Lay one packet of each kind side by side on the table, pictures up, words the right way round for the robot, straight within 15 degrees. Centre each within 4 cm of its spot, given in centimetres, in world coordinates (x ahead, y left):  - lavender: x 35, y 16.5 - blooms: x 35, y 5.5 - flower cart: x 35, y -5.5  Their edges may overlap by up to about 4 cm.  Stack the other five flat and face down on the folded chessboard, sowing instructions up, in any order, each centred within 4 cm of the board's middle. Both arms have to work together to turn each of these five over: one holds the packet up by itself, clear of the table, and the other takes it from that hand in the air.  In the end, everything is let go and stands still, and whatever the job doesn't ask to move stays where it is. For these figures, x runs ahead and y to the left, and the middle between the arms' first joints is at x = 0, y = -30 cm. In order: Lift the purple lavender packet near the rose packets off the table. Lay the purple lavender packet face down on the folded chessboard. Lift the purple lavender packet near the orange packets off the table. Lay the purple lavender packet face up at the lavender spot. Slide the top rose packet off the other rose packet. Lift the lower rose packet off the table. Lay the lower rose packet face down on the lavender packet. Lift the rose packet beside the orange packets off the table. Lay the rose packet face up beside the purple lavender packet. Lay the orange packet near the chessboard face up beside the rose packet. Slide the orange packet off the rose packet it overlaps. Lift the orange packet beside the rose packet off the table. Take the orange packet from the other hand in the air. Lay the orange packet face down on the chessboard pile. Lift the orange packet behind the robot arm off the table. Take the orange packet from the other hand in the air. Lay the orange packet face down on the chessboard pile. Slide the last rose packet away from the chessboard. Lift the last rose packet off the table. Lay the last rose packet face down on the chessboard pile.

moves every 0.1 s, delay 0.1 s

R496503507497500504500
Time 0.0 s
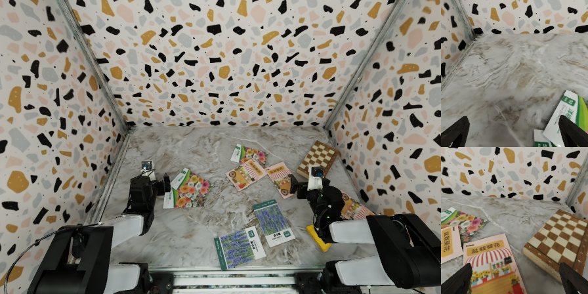C550 R588671357498524597600493504095 L433675356484541590599506515095

R491507514494499508500
R485510525489500513500
R478512532486500517500
R473514533483501520500
R473520529480502521500
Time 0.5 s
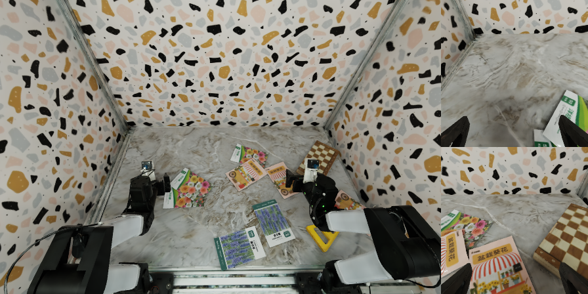C550 R583673365495532595600504504095 L433675356484541590599506515095

R472522524477503521500
R472523521476504520500
R470521517476505520500
R470520514475506519500
R469519510474508518500
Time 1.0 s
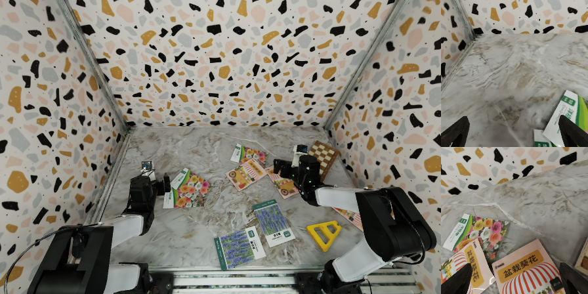C550 R572677377487551585596528498095 L433675356484541590599506515095

R469517507474509517500
R469516503474510516500
R471516499473511515500
R472515495472512513500
R472512492472513512500
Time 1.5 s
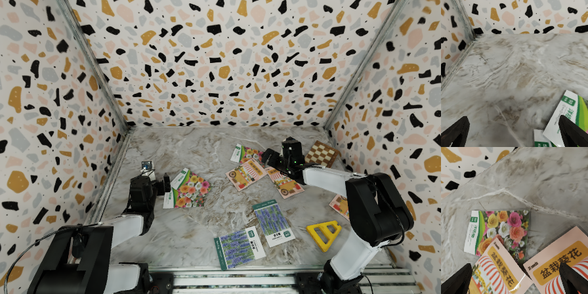C550 R559679383482569570587544479095 L433675356484541590599506515095

R472510487472514510500
R473510483472515509500
R475509479471516507500
R477509476471516506500
R478507472471517504500
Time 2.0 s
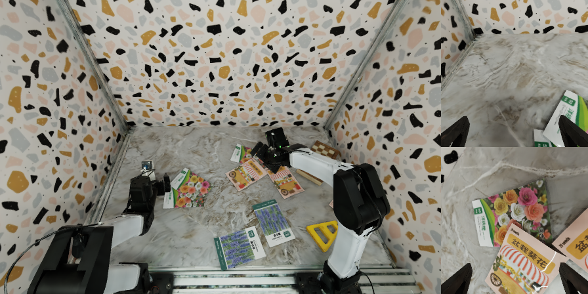C550 R548678383481583553577546456095 L433675356484541590599506515095

R481507469472517502500
R488507472478514500500
R493508472480513499500
R496508474482512498500
R495506478484511498500
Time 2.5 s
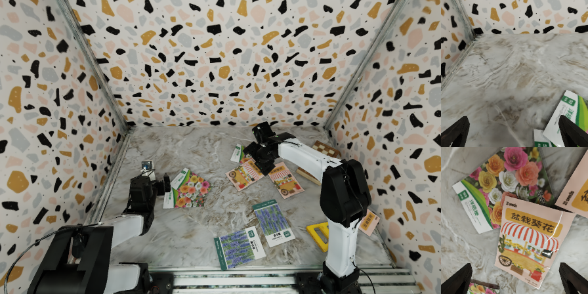C550 R539678377484593532565534433095 L433675356484541590599506515095

R494504481486509498500
R496503483489507498500
R497504485490506497500
R498506485490506497500
R496507486491505497500
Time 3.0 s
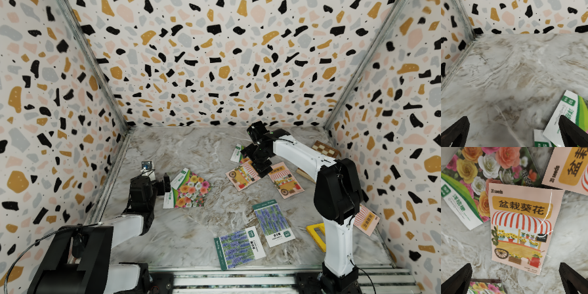C550 R536678373487597522559526423095 L433675356484541590599506515095

R496507485491505497500
R498505487492504497500
R499503491494503498500
R501503493496502498500
R502503494496501498500
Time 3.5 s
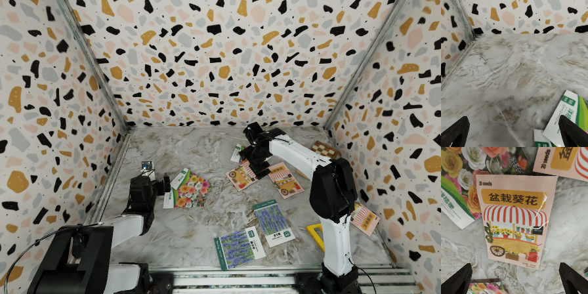C550 R535679371489598517555521419095 L433675356484541590599506515095

R502503494497501498500
R502503495497501498500
R501502496497500498500
R500502497
hold
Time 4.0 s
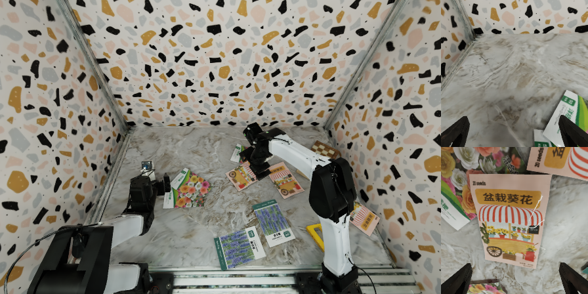C550 R535680370490598515555518418095 L433675356484541590599506515095

hold
hold
hold
hold
hold
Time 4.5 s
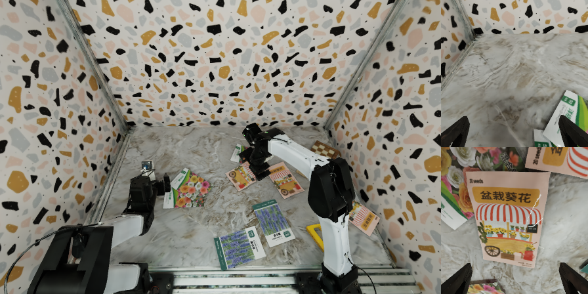C550 R535680369491599514555517418095 L433675356484541590599506515095

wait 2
R502512502
R503522503501501500500
R505529504
R506530503
R504526503
R502521503
R502518502
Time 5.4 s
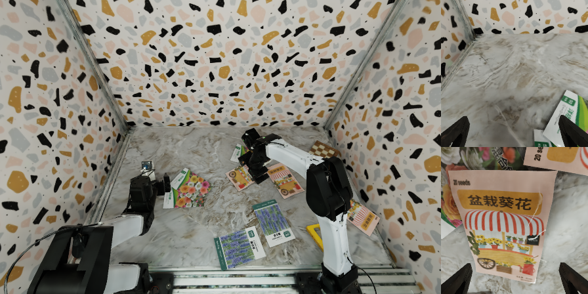C550 R535688369491599514555517418095 L433675356484541590599506515095

R503517502
R503517501
R504516500
R504514500
R504514499
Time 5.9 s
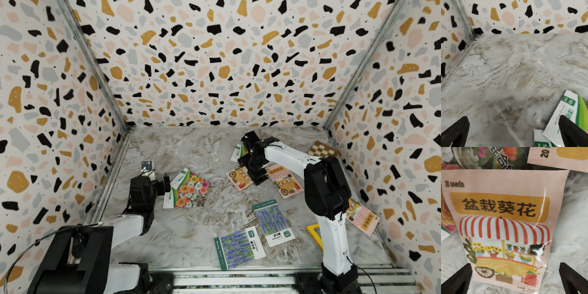C550 R535691370490598515555518419095 L433675356484541590599506515095

R504515499
R505513498
R505512498
R504509498
R504508498
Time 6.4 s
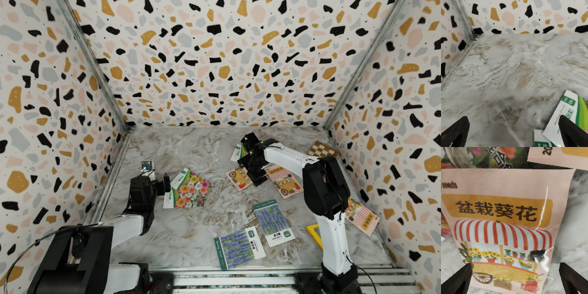C550 R534693370490598515555518419095 L433675356484541590599506515095

R505508498
R505508498
R504507498
R504504500
R503502500
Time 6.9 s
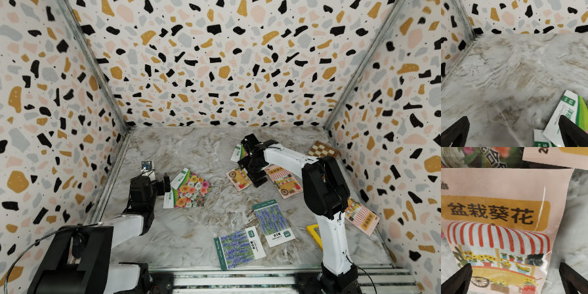C550 R535695370490598515555518418095 L433675356484541590599506515095

R503502500
R503502500
R503502500
R502502500
R502502500
R502502500
R503502500
R503502500
R502502500
R502505500
R502507500
R503507500
R502507500
R502507500
R502507500
R502507500
R502507500
R502507500
R502507500
R502507500
R502507500
R502507500
R502507500
R502507500
R502507500
R502507500
R502506502
R501506503
R498505507
R495505511
R495505511
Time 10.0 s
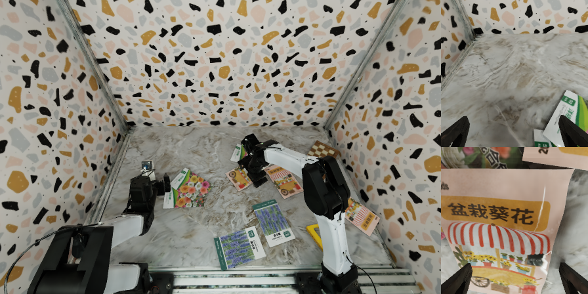C550 R535695370490598515555518418095 L433675356484541590599506515095

R494505511
R493505510
R492505512500500499500
R491505512499500499500
R490506511
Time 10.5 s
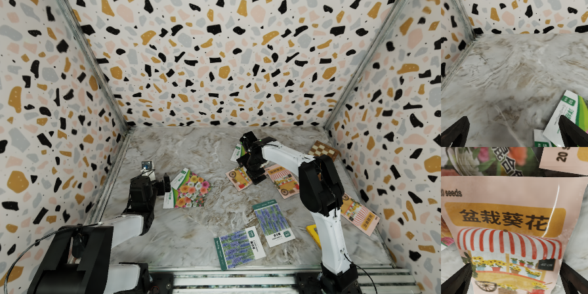C550 R534695373492599514555516418095 L433675356484541590599506515095

R492506507497500498500
R493506505496500498500
R494506503495500497500
R495506500494500496500
R496506499494499496500
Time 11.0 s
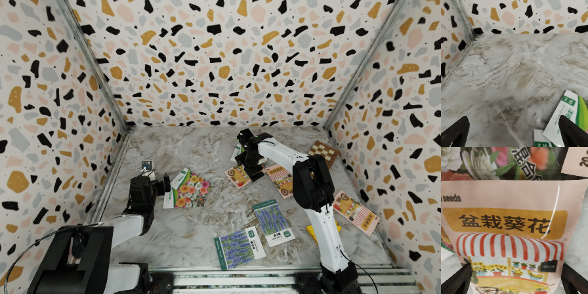C550 R533696376494599510555511417095 L433675356484541590599506515095

R496506498494499496500
R496506497494499497500
R497506496494499497500
R498506493495499497500
R498506491495499497500
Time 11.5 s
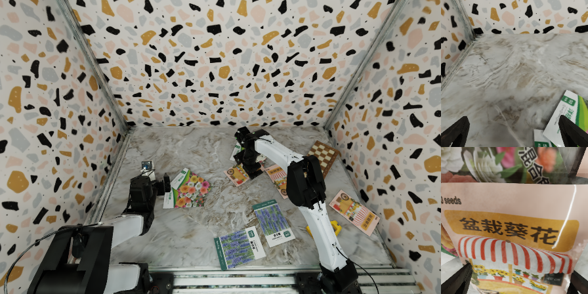C550 R532696378497600506555507417095 L433675356484541590599506515095

R499506490496499497500
R500506491496499497500
R501506492496500498500
R501506492496500498500
R502506492496500498500
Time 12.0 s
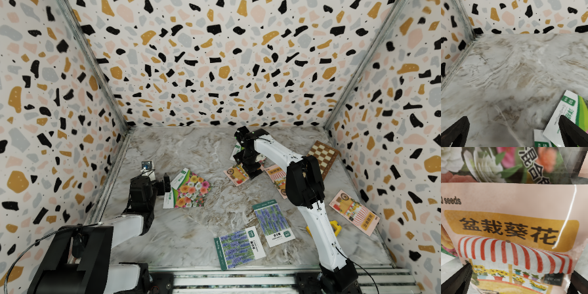C550 R532696378497600506555506417095 L433675356484541590599506515095

R502506492497500498500
R502506492497500498500
R502506492496500498500
R502505492496500499500
R501505492496500499500
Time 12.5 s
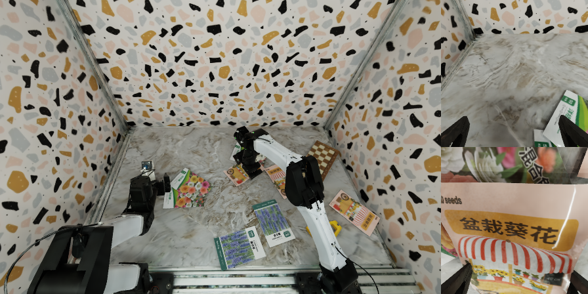C550 R532696378498600506555506417095 L433675356484541590599506515095

R501505492496500499500
R502505492496500499500
R500504498496500499491
R499502504496500499491
R498503505497500499482
R498505504499500500482
R500505502499500501482
R499506502500500501482
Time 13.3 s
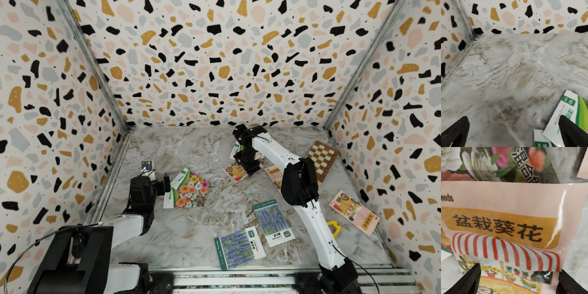C550 R531695379500600503555503417074 L433675356484541590599506515095

R499505503501500501482
R498505504501500502482
R498503504502500502482 L506499503499504502491
R498501504503500502482 L513498506499509503491
R498499504503500503482 L522495510498516505482
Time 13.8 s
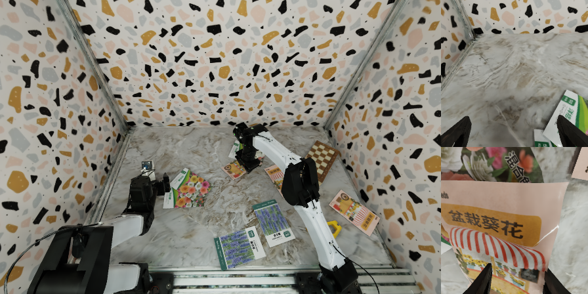C550 R531692380499600505555504417049 L433675356484541590599506514089

R497496505504500503482 L531492513497521507482
R496492507505500504482 L537491513498525508482
R495488509506500504482 L539492510497527509482
R494482510508500505482 L539494506497528509483
R493477512509500506482 L539494505498528509491
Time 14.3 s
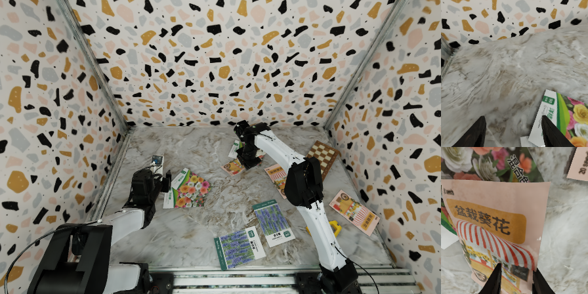C550 R531688380497600508555509417029 L443672361502543590599514491055

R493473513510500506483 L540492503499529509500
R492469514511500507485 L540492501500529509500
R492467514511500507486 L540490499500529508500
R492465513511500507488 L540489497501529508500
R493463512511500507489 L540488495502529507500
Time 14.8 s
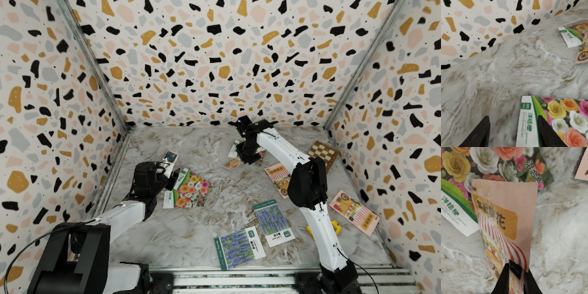C550 R529682382493599516555517418015 L453669363524544586590523463050

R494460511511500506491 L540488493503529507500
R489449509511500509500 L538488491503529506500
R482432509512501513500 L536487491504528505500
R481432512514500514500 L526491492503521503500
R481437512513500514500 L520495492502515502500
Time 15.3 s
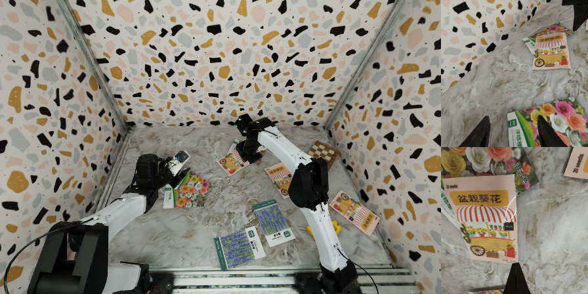C550 R529677381492598516554518418000 L466663362548544576570533437050

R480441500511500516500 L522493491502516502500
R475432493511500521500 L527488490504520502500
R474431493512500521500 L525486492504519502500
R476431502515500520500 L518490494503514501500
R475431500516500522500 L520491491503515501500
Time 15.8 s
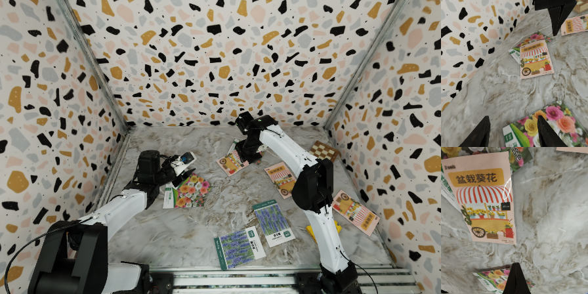C550 R526671375485598512551518416000 L472659361559542568557538427050

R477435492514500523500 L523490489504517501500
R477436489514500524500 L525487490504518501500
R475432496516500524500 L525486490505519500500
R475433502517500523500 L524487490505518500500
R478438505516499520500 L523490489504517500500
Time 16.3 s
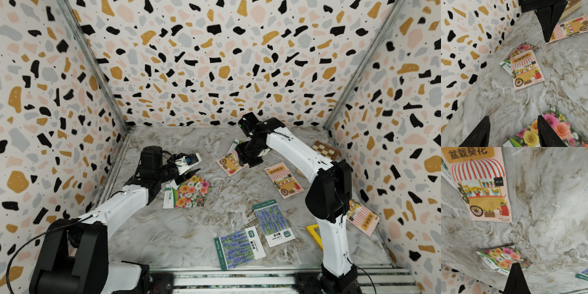C550 R523665367474596512547523415000 L478656359569540560543543421050

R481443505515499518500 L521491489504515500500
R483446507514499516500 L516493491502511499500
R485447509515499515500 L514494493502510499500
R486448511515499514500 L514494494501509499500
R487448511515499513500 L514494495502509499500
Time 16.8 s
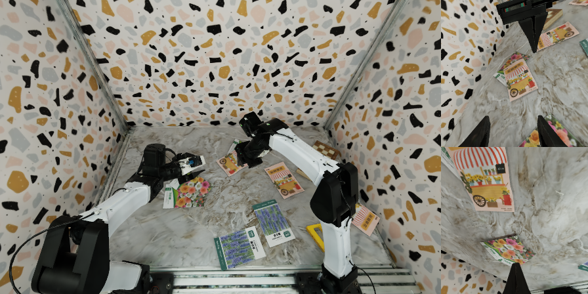C550 R521663365468594512545526414000 L483654357576538553533547418050

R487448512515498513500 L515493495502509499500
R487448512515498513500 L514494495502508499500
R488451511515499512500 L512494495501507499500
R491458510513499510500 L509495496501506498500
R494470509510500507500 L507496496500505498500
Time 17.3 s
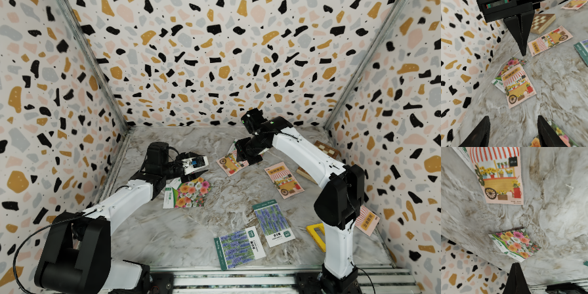C550 R519655366462591519543535417000 L487653357579537549528549417050

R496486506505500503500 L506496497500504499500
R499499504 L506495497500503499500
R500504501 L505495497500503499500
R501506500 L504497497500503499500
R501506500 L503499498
